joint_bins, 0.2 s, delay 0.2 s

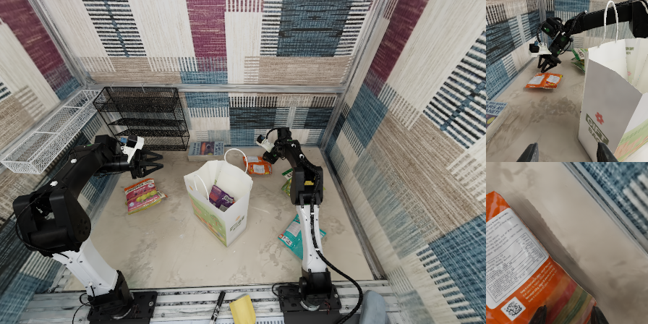R joints 2 150 134 -38 -21 -45, 633 -232 47, 52 37 -77, 73 -65 19, 33. L joints 11 104 91 -61 78 74, 395 213 272, 24 -95 -20, -97 -24 1, 44. Camera -109 -69 807, 68 -3 -73, -4 -100 1

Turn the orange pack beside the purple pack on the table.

126 126 119 136 125 124 94 128 128 128 128 128 128 125
